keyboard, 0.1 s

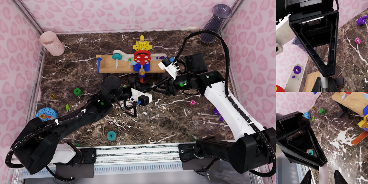R 81 665 266, -87 50 1, 38 65 66, 36. L 52 668 270, 92 21 32, 8 72 -69, 11. Camera 879, 0 94 34, 100 0 0

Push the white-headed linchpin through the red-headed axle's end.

R> x1 L> x11
